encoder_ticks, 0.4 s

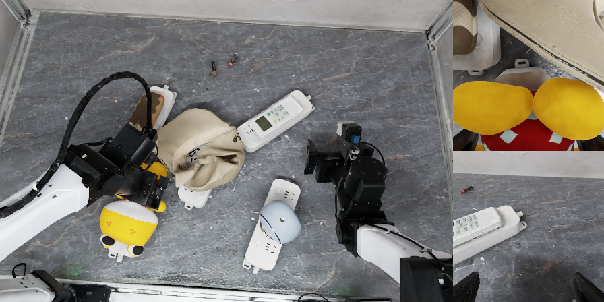R joints 5 88 20 42 -3 0, 374 -266 71, 89 13 -44, 13 -99 -2, 96. L joints -32 87 55 -48 -4 -15, 251 158 68, 17 -5 -98, -29 -96 -1, 96. Camera 60 -44 841, 34 2 -94, 6 -100 0
2100,3049,2271,2531,2015,2052,96,1686,3036,2679,1500,2007,1878,96

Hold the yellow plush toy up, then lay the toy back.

2100,3049,2271,2531,2015,2052,96,1683,3038,2680,1517,2009,1887,96
